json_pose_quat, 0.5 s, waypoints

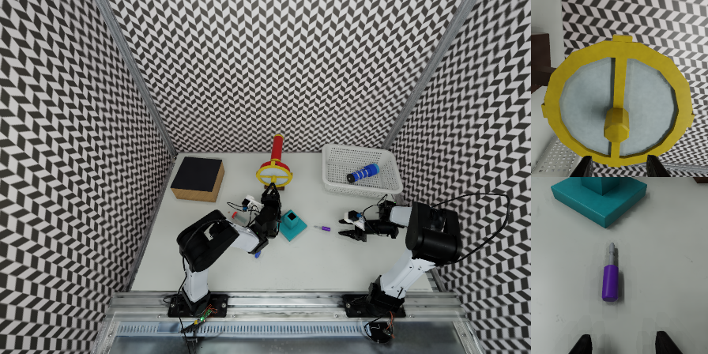R 282 -251 30, 23 81 -54, 97 -23 7, 47. L 384 40 169, 99 -11 0, 2 16 99, 41. Camera -118 68 881, 62 0 -79, 0 -100 0
{"right": {"position": [0.282, -0.251, 0.030], "rotation": [0.271, -0.678, -0.557, -0.396], "gripper": 0.047}, "left": {"position": [0.384, 0.040, 0.169], "rotation": [0.562, 0.486, 0.515, 0.428], "gripper": 0.041}}

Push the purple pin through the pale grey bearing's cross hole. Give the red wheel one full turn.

{"right": {"position": [0.273, -0.245, 0.038], "rotation": [0.308, -0.681, -0.536, -0.394], "gripper": 0.046}, "left": {"rotation": [0.562, 0.487, 0.514, 0.428]}}
